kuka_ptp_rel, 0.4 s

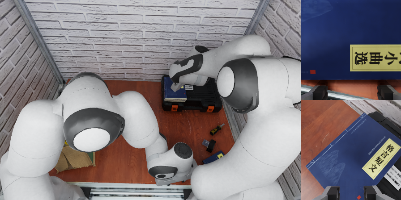R joints -9 16 15 -127 8 151 -1, 578 -235 181, 15 15 -98, 71 -70 0, 29. L joints -52 33 -22 -134 12 165 -50, 93 -184 15, -15 -3 -99, 22 -98 0, 62. Camera -115 -40 891, 63 -1 -78, 1 -100 3

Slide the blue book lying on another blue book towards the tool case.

R: GRIP(29.9)
L: PTP_REL {A1 1.27, A2 -0.16, A3 -0.06, A4 -0.09, A5 -0.11, A6 -0.19, A7 1.15}
L: GRIP(63.5)
